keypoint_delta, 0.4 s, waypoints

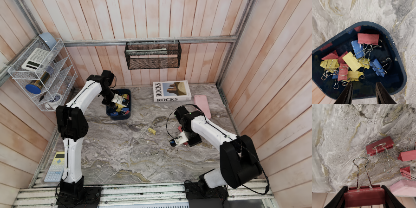R 186 772 384, 27 95 13, -33 -4 94, 50. L -266 740 614, 15 97 19, -36 23 -91, 33. Camera 857, -1 77 64, 100 2 0

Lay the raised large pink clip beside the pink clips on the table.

R511504483524490512524494497 L504516504484501497494501503
